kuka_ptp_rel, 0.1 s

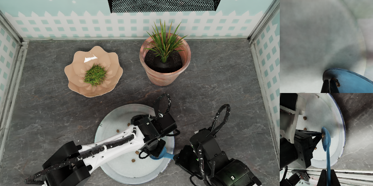R joints 31 50 42 -53 -15 65, 158 -155 137, 25 46 -85, -43 -74 -52, 4. L joints -58 125 95 -56 7 -28, 209 -71 32, -6 -12 -99, -50 -86 13, 0. Camera 58 -34 916, 40 1 -91, 0 -100 -1

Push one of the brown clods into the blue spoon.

R: PTP_REL {A1 -0.03, A2 0.00, A3 0.24, A4 -0.24, A5 -0.01, A6 -0.03}
R: GRIP(0.0)
L: PTP_REL {A1 0.15, A2 -0.33, A3 0.39, A4 -0.65, A5 0.00, A6 0.16}
